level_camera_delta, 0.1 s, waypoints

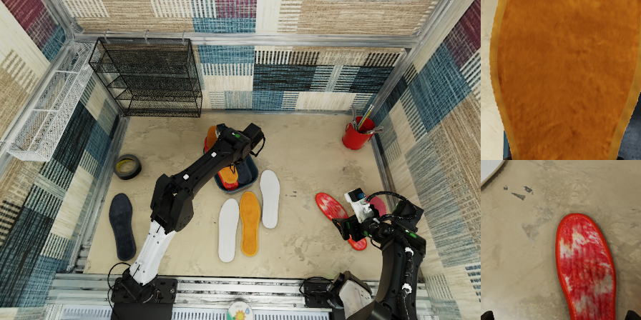R 337 790 237, -31 76 58, 90 4 44, 82. L -67 801 460, -33 86 39, 90 16 41, 62. Camera 910, -1 87 49, 100 1 0

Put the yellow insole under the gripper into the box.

R530497471501491505501 L489487497501495504493
